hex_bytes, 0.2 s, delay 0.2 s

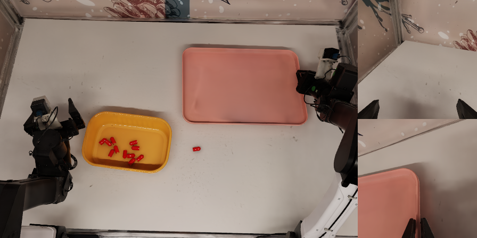R 389 889 515, -21 56 80, 93 36 -1, 5. L -342 810 361, -29 22 93, 95 -1 30, 88. Camera 930, 0 93 37, 100 0 0

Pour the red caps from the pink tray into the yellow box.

8028208017EF7FF7E6FFF800800800800800800000
